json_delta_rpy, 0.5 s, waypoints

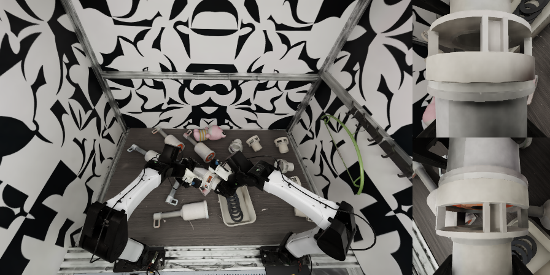R 239 -32 184, 17 47 -87, 80 -58 -15, 52. L 308 65 173, 19 -75 -63, -64 40 -66, 71. Camera -91 66 900, 65 -5 -76, -3 -100 4

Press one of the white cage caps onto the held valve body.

{"right": {"position": {"x": 17.4, "y": 22.8, "z": 10.4}, "rotation": {"roll": 6.8, "pitch": -1.8, "yaw": 0.4}, "grip": 0.44}, "left": {"position": {"x": -20.8, "y": -13.4, "z": 1.4}, "rotation": {"roll": -2.0, "pitch": 2.7, "yaw": -4.3}, "grip": 0.65}}
